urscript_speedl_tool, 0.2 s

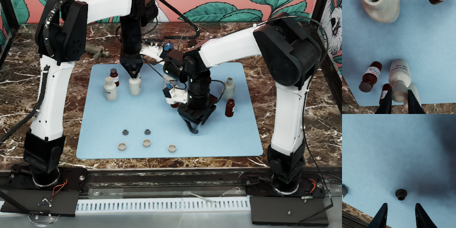R 77 827 754, 2 100 -2, 65 0 76, 39. L -111 774 926, -1 100 -1, -2 -1 -100, 22. Camera 862, 0 72 69, 100 0 0

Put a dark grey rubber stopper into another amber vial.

speedl(in_tool([-0.002, 0.001, 0.043, 0.00, -0.02, 0.00]), a=5) # right
rq_move(151) # right
speedl(in_tool([0.000, 0.000, 0.000, 0.00, 0.00, 0.00]), a=5) # left
rq_move(255) # left
